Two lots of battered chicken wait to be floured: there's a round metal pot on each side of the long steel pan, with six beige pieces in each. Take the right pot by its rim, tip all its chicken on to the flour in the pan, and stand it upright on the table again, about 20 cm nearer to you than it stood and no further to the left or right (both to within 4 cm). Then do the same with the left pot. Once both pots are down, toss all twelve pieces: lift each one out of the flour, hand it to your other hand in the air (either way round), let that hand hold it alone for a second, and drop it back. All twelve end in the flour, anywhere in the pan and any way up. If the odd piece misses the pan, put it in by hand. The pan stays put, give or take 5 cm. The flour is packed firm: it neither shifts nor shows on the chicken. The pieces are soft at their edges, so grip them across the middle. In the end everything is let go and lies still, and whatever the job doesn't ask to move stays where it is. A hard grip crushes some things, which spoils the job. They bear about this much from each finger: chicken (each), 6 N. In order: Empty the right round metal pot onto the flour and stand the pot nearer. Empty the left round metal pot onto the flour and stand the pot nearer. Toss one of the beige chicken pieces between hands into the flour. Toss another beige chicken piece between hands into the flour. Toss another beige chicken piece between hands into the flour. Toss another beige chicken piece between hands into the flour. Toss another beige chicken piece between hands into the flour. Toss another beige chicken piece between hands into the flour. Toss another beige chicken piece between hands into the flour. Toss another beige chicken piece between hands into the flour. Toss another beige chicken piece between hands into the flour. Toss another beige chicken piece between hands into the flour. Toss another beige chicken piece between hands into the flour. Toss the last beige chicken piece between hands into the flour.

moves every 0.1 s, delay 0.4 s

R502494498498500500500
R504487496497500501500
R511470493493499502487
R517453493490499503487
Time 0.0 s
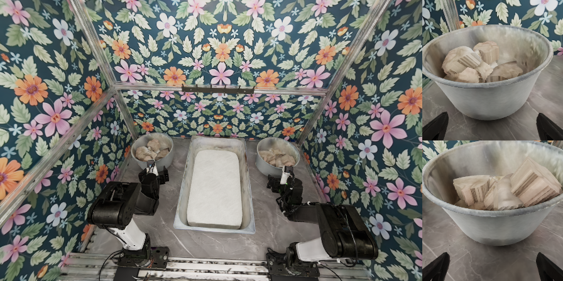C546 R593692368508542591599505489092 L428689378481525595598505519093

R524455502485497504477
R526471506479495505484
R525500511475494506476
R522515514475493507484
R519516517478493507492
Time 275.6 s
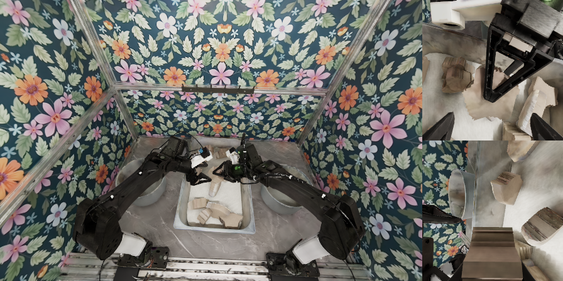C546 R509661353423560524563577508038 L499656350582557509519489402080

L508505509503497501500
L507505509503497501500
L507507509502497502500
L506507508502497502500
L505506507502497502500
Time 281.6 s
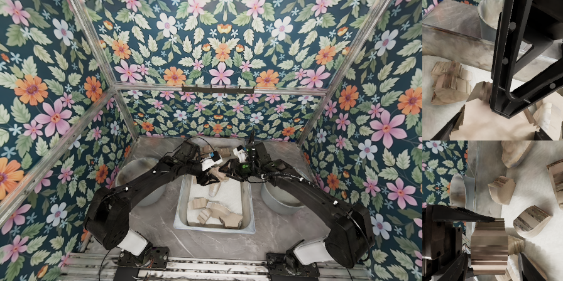C546 R517656352424560527563577508052 L509664352581558509519489402062

R535504481511487493500
R537506480512486493500
R537508479513484493500 L501500500
R535509479512485494500
R534509479513484494500 L506507495499499503500
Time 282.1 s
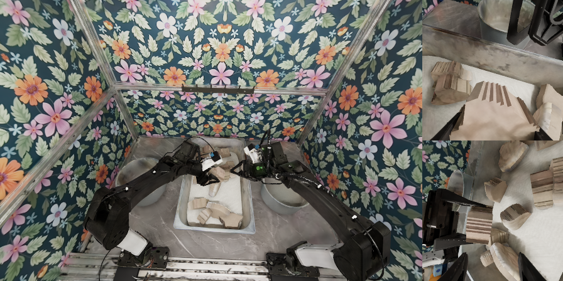C546 R531652349426560530567571522052 L509664352581558509519490402062

R534510478514483494500 L511514490497497505500
R531509479513484495500 L513517489497496506500
R530510478513484495500 L516523488496493508500
R528509478513483496500 L519526490496491509500
R529509478513484496500 L521529490496489510500
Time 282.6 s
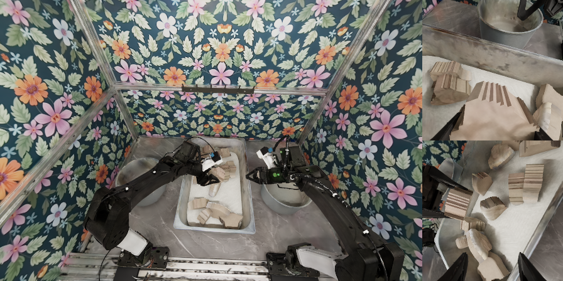C546 R547654345429563532570558541052 L510664351580559508518489402062

R523508479511485497500 L522534490496488511500
R516506480509485499500 L522539492495487513500
R511504481507487500500 L521539493495487513500
R504502484504490502500 L514529500497488510500
R498502487501492503500 L511522503498488508500
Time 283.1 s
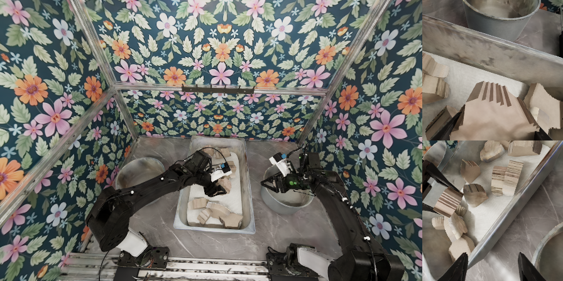C546 R562658341432564535570543558052 L517672341574567506520486403062

R494501489498494504500 L511518505500489506500
R494501491497496504500 L513518503500490506500
R495501492496497505500 L514517501500492506500
R495500492496498505500 L512513504500493505500
R496500493496499504500 L511509507501493503500
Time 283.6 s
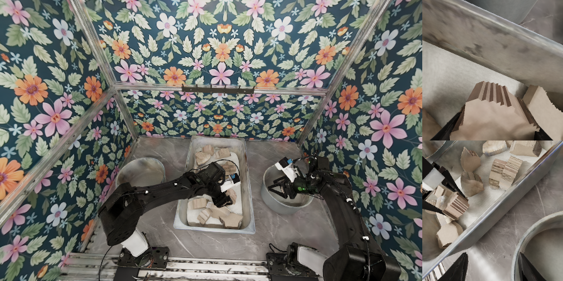C546 R568659338432564535565532569052 L523683334564577507530483406062

R497499495498499503500 L510506508501493502500
R498500497 L510505506501494502500
L511505506501495502500
L512506505501495503500
L510506506501495503500
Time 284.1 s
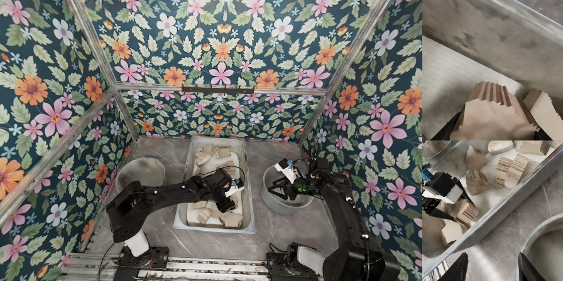C546 R567660336429563532562535570052 L526689331558581507535483408062

L508504507502495502500
L505503508502496502500
L505502508502496501500
L505502508502497501500
L505502508502497501500
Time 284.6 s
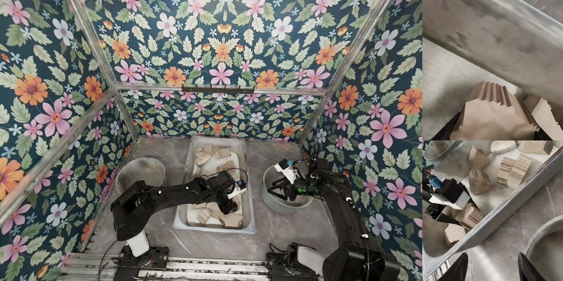C546 R566660336428562531561536570052 L528690330557582508537483409062

L505501507502497501500
L504500504
L502499502
L501499501
hold
